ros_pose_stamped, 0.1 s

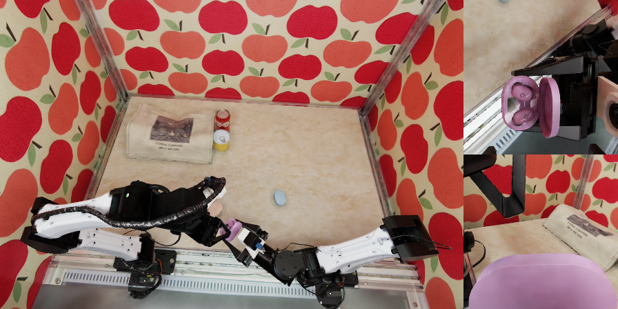R 49 20 207, 56 83 -5, 83 -55 14, 58. L 33 59 284, 11 -64 -76, -51 -69 51, 63. Camera -182 24 974, 54 1 -84, 6 -100 2
right_pose: {position: {x: 0.0491, y: 0.0197, z: 0.2072}, orientation: {x: -0.614, y: -0.384, z: -0.630, w: 0.280}}
right_gripper: {position: 0.0580}
left_pose: {position: {x: 0.0331, y: 0.0588, z: 0.2843}, orientation: {x: 0.909, y: -0.234, z: 0.141, w: 0.315}}
left_gripper: {position: 0.0630}

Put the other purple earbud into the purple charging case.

right_pose: {position: {x: 0.0528, y: 0.0196, z: 0.2242}, orientation: {x: -0.614, y: -0.361, z: -0.643, w: 0.282}}
right_gripper: {position: 0.0449}
left_pose: {position: {x: 0.0384, y: 0.0560, z: 0.2927}, orientation: {x: 0.898, y: -0.242, z: 0.168, w: 0.326}}
left_gripper: {position: 0.0640}
